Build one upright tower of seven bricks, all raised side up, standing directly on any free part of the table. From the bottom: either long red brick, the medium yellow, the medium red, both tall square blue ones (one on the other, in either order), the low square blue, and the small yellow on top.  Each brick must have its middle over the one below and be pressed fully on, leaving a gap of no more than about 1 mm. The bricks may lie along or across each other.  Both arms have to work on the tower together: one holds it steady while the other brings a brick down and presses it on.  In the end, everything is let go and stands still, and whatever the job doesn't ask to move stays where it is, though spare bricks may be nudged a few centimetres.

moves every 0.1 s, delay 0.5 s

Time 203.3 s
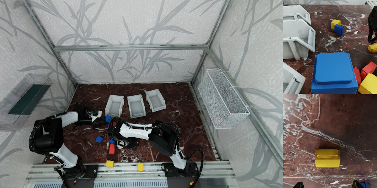C551 R495712317535593510474499596054 L447695348595526514514502401031

R505512498
R505512498
R506513498
R505513499
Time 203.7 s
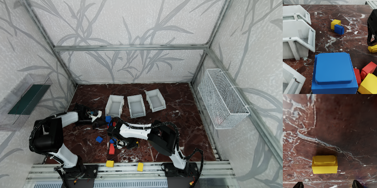C551 R494714317534594511474499596054 L447695348595526514514502401031

R505512499
R505512498
R505512498
R506511498
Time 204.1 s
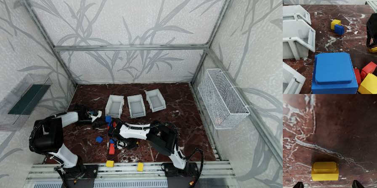C551 R494716317534594510473499596054 L447695348595526514514502401031

R506508498
R506506498
R505505498
R506504498
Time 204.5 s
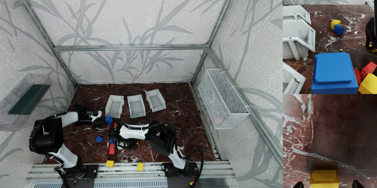C551 R494719317534594511473499596054 L447695348595526514514502401031

R506504498
R505504498
R503502499
hold
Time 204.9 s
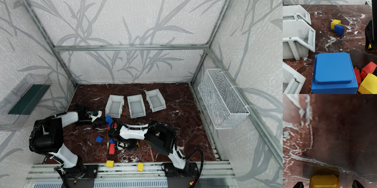C551 R494720317533594511473499596054 L447695348595526514514502401031

hold
hold
R501500500500500500460
R500500499500500500460
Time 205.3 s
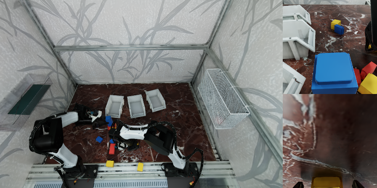C551 R495721317535593510473499596054 L447695348595526514514502401031

R500500499500500500464
R500500499500500500471
R500499500500500500471
R500499500500500500471
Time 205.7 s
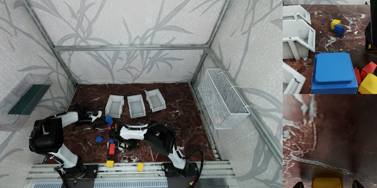C551 R496721317535593510473500596045 L447695348595526514514502401031

R499492501
R499485501500500501490
R495474505499501507490
R489463508498501513490
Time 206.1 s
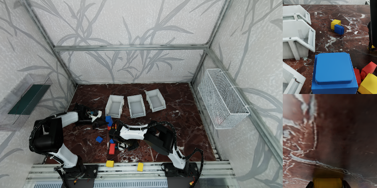C551 R496721317535593510473500596030 L447695348595526514514502401031

R481456513496501521490
R476453517495500527490
R473457517494499529490
R470460516494499531490
R466461516495498533490
R464459517496498534490
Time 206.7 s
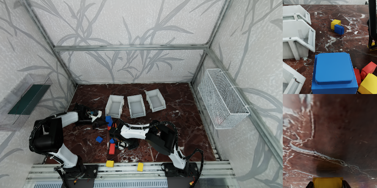C551 R495718318532594509475499597030 L447695348595526514514502401031

R462456518496498535490
R462454518496497536490
R461452518497497537490
R461450518498497538490
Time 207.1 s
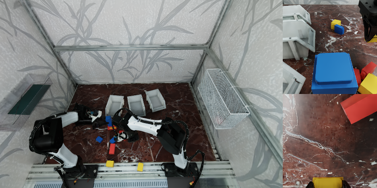C551 R491708324511599502479500598030 L447695348595526514514502401031

R459447518499497539490
R459446518499497539490
R460445518500497539490
R461443518500497539490
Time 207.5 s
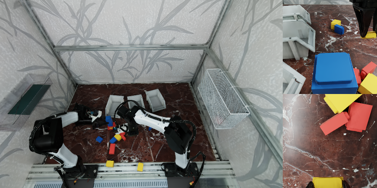C551 R485701329486599496481502598030 L447695348595526514514502401031

R462440518501497540490
R464439518500497540490
R465439517500498540490
R467439517500498539490
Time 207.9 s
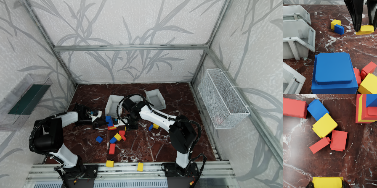C551 R478693334460591491484502599030 L447695348595526514514502401031

R467438516501497539490
R468435516502497540490
R469436517502497540490
R471438517502497539490
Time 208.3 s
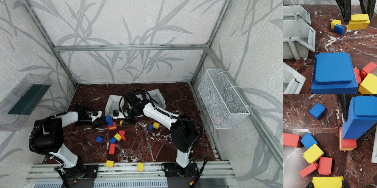C551 R470685340435576489485501599030 L447695348595526514514502401031

R475444515502496534490
R478452512502496530490
R484465505501496521490
R489474500501496514490
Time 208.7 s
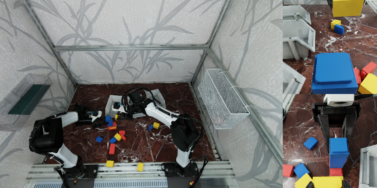C551 R462675346416554489488501599030 L447695348595526514514502401031

R492482497501496509490
R493487495501496506490
R493492495501497505490
R493495495501497504490
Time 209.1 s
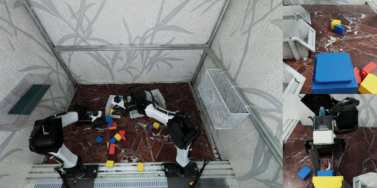C551 R455667351405531489490503599030 L447695348595526514514502401031

R492497494500497503490
R491498494500497503490
R491498494500497502490
R492497495500498502490
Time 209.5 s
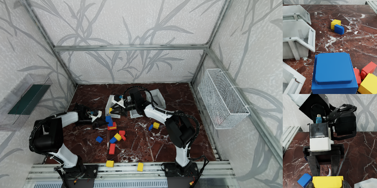C551 R454666352404527489490506599030 L447695348595526514514502401031

R493495496501498503490
R493495497501498503490
R493496497501498502490
R493496497
